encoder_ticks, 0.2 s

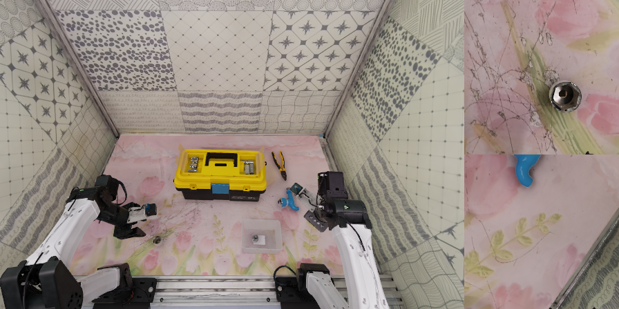R joints -2 50 58 -72 11 -50, 186 -344 196, 42 -20 -89, 60 -68 44, 54. L joints 8 66 48 -71 23 87, 174 262 111, 6 -40 -91, -98 -18 1, 55. Camera -140 -52 873, 65 -1 -76, 0 -100 0
2022,2615,2706,1231,2172,1481,54,2136,2800,2594,1243,2306,3039,55

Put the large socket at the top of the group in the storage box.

2022,2615,2706,1231,2172,1481,54,2160,2774,2534,1262,2352,3078,56
